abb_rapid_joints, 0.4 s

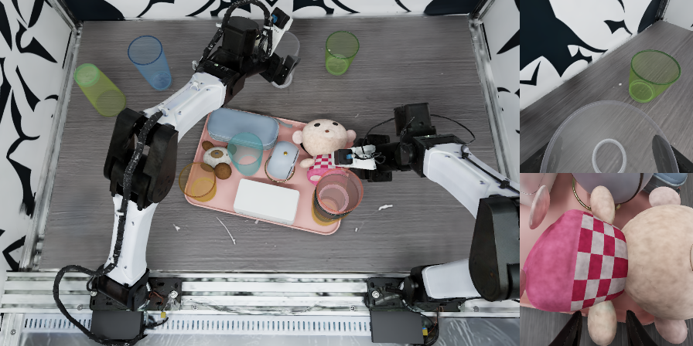R joints 6 91 45 -27 -33 -86, 295 -184 52, 20 56 -80, 96 4 26, 38. L joints -27 134 104 -1 16 10, 559 -27 118, 61 -61 -51, -71 -70 -1, 84. Camera 2 1 873, 31 3 -95, 0 -100 -3
T_ROB_R: MoveAbsJ [6.3,91.2,45.4,-26.6,-32.6,-86.0], vmax, fine, tool0;
T_ROB_R: g_MoveTo 38.1;
T_ROB_L: MoveAbsJ [-26.7,134.4,104.0,-0.5,16.3,9.8], vmax, fine, tool0;
T_ROB_L: g_MoveTo 84.5;

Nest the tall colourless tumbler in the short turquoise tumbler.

T_ROB_R: MoveAbsJ [2.8,87.6,47.7,-38.1,-33.6,-91.7], vmax, fine, tool0;
T_ROB_R: g_MoveTo 39.2;
T_ROB_L: MoveAbsJ [-26.8,133.0,105.7,-4.9,16.0,9.9], vmax, fine, tool0;
T_ROB_L: g_MoveTo 75.4;
